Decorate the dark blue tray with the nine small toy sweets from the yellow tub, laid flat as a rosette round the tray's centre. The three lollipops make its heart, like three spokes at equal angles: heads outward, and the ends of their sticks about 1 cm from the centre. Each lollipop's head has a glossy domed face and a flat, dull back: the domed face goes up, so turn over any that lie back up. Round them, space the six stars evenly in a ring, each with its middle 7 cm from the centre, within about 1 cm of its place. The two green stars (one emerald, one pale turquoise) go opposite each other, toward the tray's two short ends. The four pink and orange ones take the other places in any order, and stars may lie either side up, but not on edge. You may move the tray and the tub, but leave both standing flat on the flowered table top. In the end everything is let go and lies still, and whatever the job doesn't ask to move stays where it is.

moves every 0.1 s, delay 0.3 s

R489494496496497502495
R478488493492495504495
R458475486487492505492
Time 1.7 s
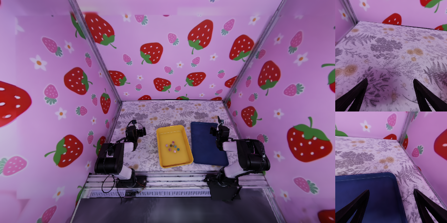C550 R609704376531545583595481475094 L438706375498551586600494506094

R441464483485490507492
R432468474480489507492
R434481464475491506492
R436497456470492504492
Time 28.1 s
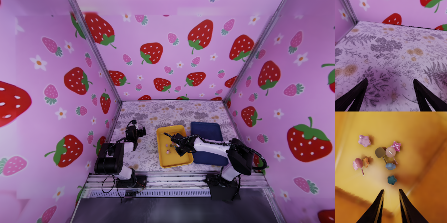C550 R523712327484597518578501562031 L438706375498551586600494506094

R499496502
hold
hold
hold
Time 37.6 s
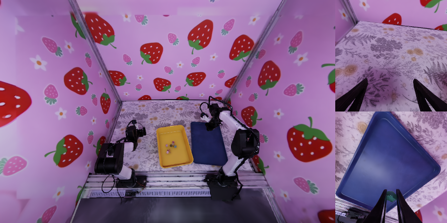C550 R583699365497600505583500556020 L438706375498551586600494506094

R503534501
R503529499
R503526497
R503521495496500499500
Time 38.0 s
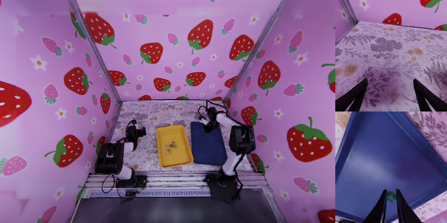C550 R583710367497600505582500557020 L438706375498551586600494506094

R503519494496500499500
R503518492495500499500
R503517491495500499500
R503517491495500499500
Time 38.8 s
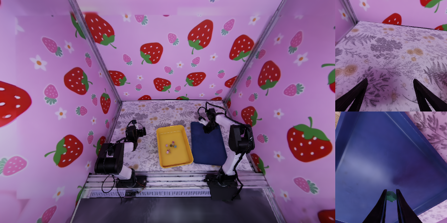C550 R583714368497600506582499557020 L438706375498551586600494506094

hold
hold
hold
hold
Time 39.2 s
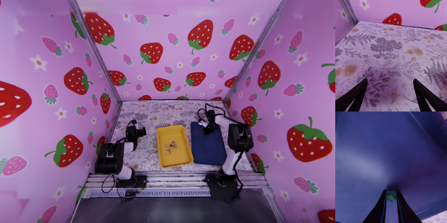C550 R584718366497600502582501557020 L438706375498551586600494506094

hold
R500503500
R501507499
R500507499
R500504500
R500502501
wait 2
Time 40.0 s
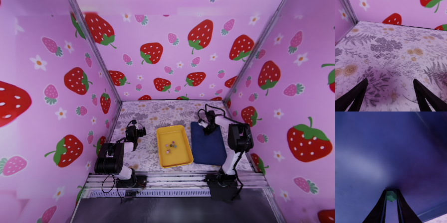C550 R584719365497600503582501557020 L438706375498551586600494506094

hold
R500501500499500500514
R500501499499500500512
R500501499499500500507
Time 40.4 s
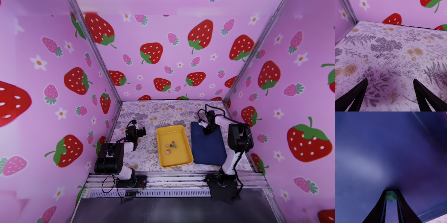C550 R584719366497600503582501557020 L438706375498551586600494506094

hold
hold
hold
R500490500
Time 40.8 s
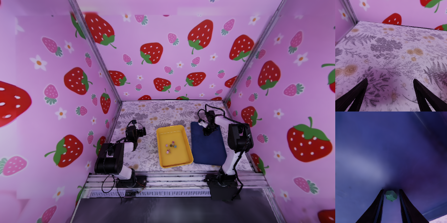C550 R584719366497600503582501557032 L438706375498551586600494506094

R500481500
R499455500502501501500
R498431501505502503500
R483420489509503505500
R469419477512504506500
R452443460512505508500
R438469450510504509500
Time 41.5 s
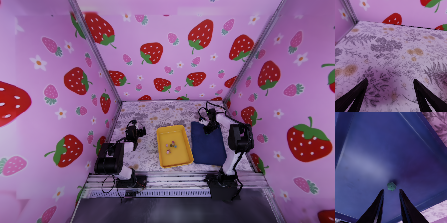C550 R583710366496600503582502557032 L438706375498551586600494506094

R434491445509506509500
R434495453512509510500
R434492462517511511500
R435488468520513511500
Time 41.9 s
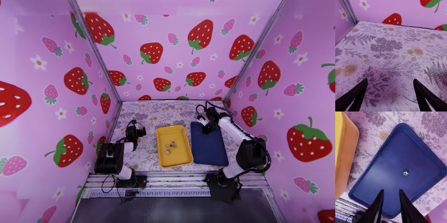C550 R569694354490598514582500558032 L438706375498551586600494506094

R435490472520515511500
R435494475520516512500
R435505484519517512500
R435514492519517512500
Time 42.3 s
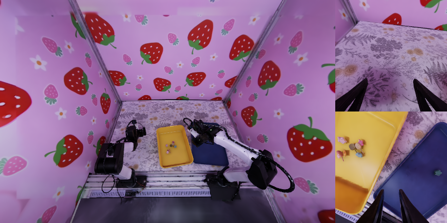C550 R547695335483596522581501559032 L438706375498551586600494506094

R446521509517517512500
R458524520516515512500
R472515527514513512500
R477507528512509511500
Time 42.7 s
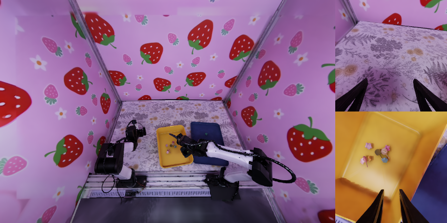C550 R527701324480592534583497556032 L438706375498551586600494506094

R481498524510507510500
R486496519509505508500
R491494515507505506500
R495493512507504505500
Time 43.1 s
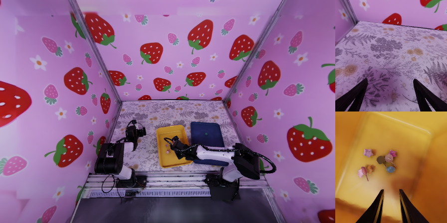C550 R520711327479589541587497549032 L438706375498551586600494506094

R497493510506504504500
R497492509506504504500
R498492509505504503500
R498492509505504503500
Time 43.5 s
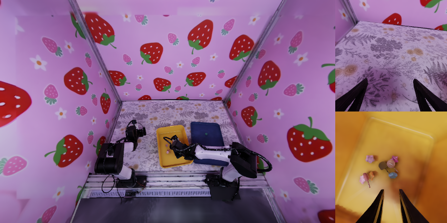C550 R517712329477587543587499549032 L438706375498551586600494506094

R498493508505503503500
R498494506503502503500
R499496503502501502500
R500496501
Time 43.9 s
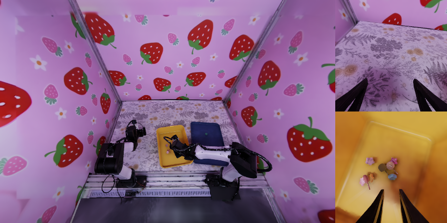C550 R517711330477586546588499547032 L438706375498551586600494506094

R500497500
R500497499
R500497499
R500497499
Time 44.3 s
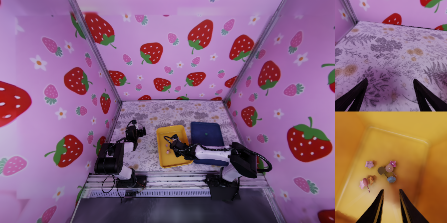C550 R517710331476584548589499546032 L438706375498551586600494506094

R500499499
hold
hold
hold
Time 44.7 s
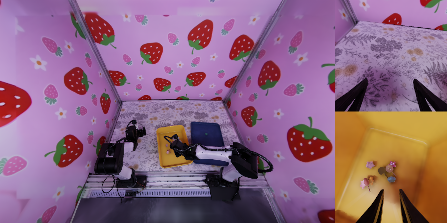C550 R517710331476584549589499546032 L438706375498551586600494506094

R498505503
R496509508
R496510508
R496511505
R495510502
R495508501
R495512502
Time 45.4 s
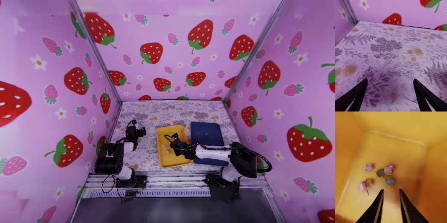C550 R517710333476583550590500544032 L438706375498551586600494506094

R495514504
R494517505
R494517505
R493516505
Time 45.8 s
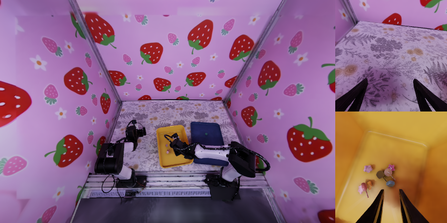C550 R516711334475583550590500544032 L438706375498551586600494506094

R493515504
R493513504
R494512502
R495510501
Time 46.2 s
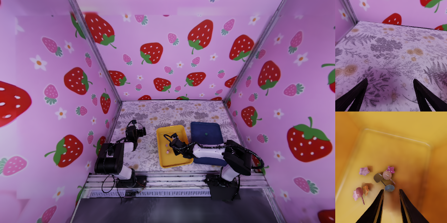C550 R516714336476583550590499544032 L438706375498551586600494506094

R495508500
R496508500498498499495
R497508499498498499495
R497508499498498498492
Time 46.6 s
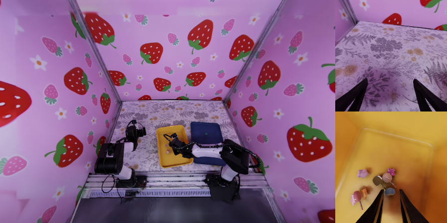C550 R515716337476583550590500544032 L438706375498551586600494506094

R497505500499498499492
R497502500500499500492
R497500501500499500492
R498500501500500500492
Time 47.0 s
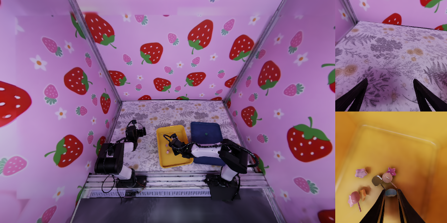C550 R515718337476584549589499545024 L438706375498551586600494506094

R498500500500500500495
R500500500500500500495
R500500500500500500506
hold
